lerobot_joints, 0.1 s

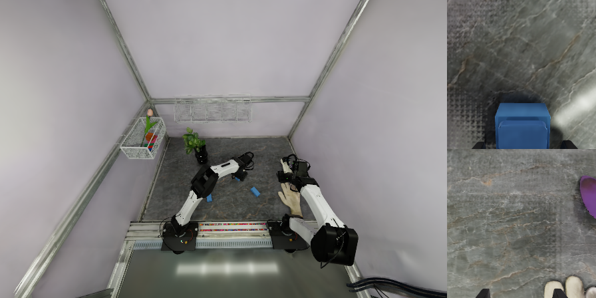R joints -7 60 41 -33 -8 -10, 287 -319 140, 62 6 -78, 9 -100 0, 47. L joints -49 133 104 -47 -4 -9, 338 -66 20, 19 -15 -97, -62 -78 0, 54. Camera -117 55 900, 63 0 -78, -1 -100 0
{"right_j1.pos": -7.1, "right_j2.pos": 59.8, "right_j3.pos": 40.5, "right_j4.pos": -33.0, "right_j5.pos": -7.8, "right_j6.pos": -10.0, "right_grip.pos": 50, "left_j1.pos": -49.3, "left_j2.pos": 132.8, "left_j3.pos": 104.1, "left_j4.pos": -47.3, "left_j5.pos": -4.0, "left_j6.pos": -9.2, "left_grip.pos": 58}

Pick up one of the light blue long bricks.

{"right_j1.pos": -7.1, "right_j2.pos": 59.8, "right_j3.pos": 40.5, "right_j4.pos": -33.0, "right_j5.pos": -7.8, "right_j6.pos": -10.0, "right_grip.pos": 51, "left_j1.pos": -49.3, "left_j2.pos": 132.8, "left_j3.pos": 104.1, "left_j4.pos": -47.2, "left_j5.pos": -4.0, "left_j6.pos": -9.2, "left_grip.pos": 54}
